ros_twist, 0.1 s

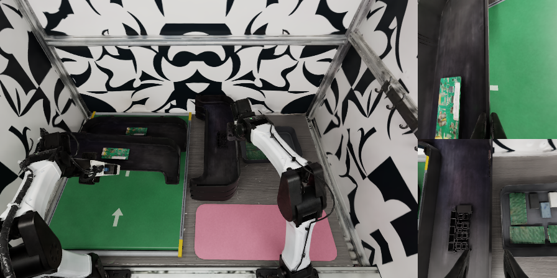R 492 -165 172, 56 4 -83, 1 -100 -5, 37. L 330 304 170, 41 -47 -78, -87 5 -49, 4. Camera -104 -43 911, 61 -1 -79, -1 -100 1

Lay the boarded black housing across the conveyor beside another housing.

right_twist: {linear: {x: -0.004, y: -0.002, z: -0.003}, angular: {x: 0.00, y: 0.00, z: 0.00}}
right_gripper: {position: 0.036}
left_twist: {linear: {x: 0.024, y: 0.014, z: -0.018}, angular: {x: 0.02, y: 0.01, z: -0.03}}
left_gripper: {position: 0.000}
